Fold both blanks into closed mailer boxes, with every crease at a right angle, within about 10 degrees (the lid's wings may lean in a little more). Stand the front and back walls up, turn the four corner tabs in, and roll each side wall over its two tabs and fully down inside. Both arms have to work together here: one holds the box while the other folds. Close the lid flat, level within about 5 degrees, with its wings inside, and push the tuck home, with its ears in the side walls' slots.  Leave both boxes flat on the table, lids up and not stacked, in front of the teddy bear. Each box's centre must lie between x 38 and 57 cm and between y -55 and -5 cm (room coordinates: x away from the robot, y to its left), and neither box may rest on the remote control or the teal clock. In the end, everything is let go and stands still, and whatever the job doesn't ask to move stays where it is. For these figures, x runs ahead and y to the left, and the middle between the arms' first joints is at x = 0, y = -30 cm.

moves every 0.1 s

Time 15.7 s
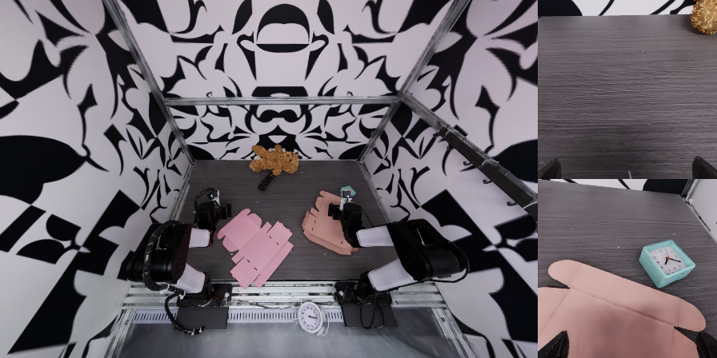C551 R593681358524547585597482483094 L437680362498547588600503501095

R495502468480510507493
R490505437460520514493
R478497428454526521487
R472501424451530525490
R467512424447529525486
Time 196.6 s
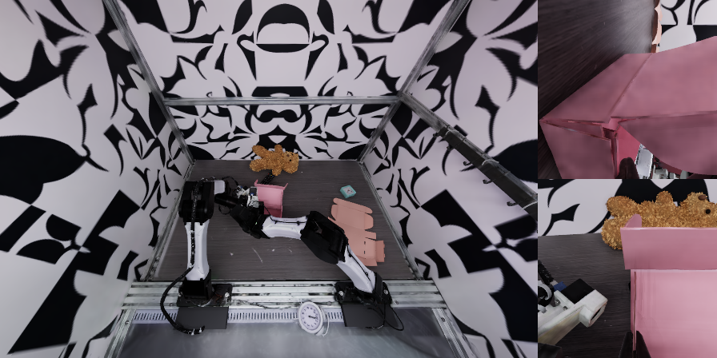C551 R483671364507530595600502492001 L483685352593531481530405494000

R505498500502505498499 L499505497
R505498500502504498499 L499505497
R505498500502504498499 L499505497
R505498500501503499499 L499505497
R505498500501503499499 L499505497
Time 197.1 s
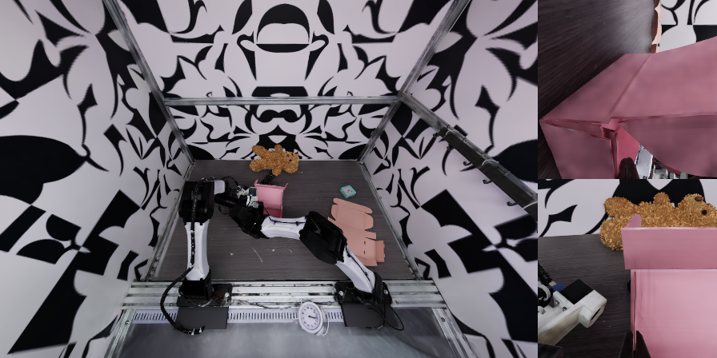C551 R483671364509530595600501490001 L483685352593531481530405494000

R505498500 L499505497
R504498501 L499505497
R503498501 L499505497
R502498501 L499505497
L499505497
L498505497
L499505497
L499505497
L499505497
L499505497
R496496498502494502499 L499505497
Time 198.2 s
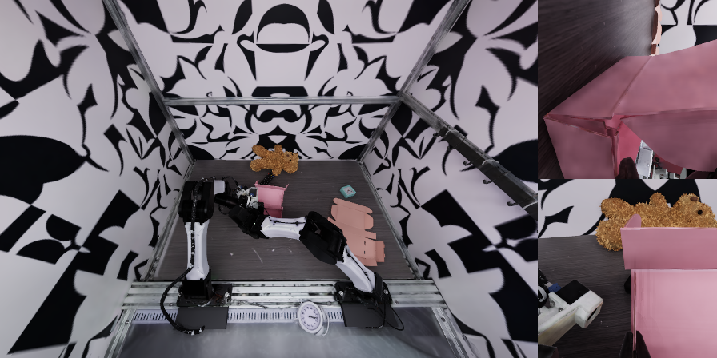C551 R483671363510529595599501489001 L483685352593531481530405494000

R492493496503489505499 L499505497
R496495491502488504499 L499505497
R499498489499488503499 L499505497
R498498491497490502499 L499505497
R496497494497492501499 L498505497
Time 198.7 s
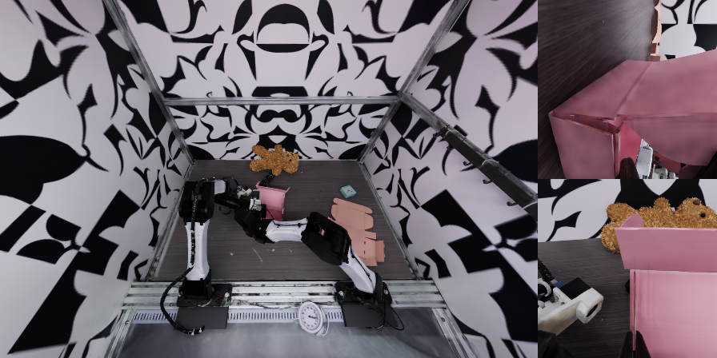C551 R485671361505526597600505494001 L484685352593531481530405494000

R494498495497493500499 L498505498
R494498496497493500499 L498505498
R495498496497493500499 L498505498
R495498496497493500499 L498505498
R495498497497494500499 L498505498
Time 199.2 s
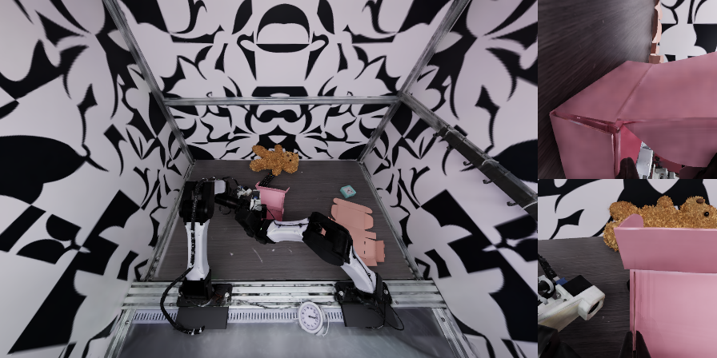C551 R485671361503526596600505496001 L484685352593531481530405494000

R495498498498495500499 L498505498
R495498499498496500499 L498505498
R496498498 L498505498
R496498498 L498505498
R497498498 L498505498
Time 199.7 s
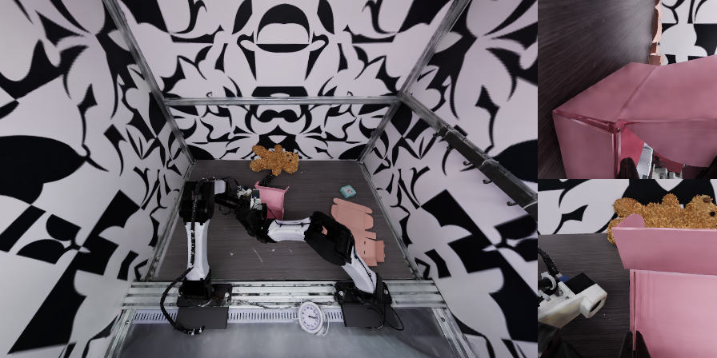C551 R485671361500529596600503499001 L484685352593531481530405494000

R497498498 L498505499
R497498498 L498505499
R497498498 L498505499
R497498499 L498505499
R497498499 L498505499
R497499499 L498505499
R498498499 L498505499
R498499499 L498505499
R498499499 L498505499
R498498499 L498505499
R498499499 L498505499
R498499499 L498505499
R498499499 L498505499
R498499499 L498505499
R498499499 L498505499
R498499501501501501499 L498505499
R498500503501502501499 L498505499
R498500503501502501519 L498505499
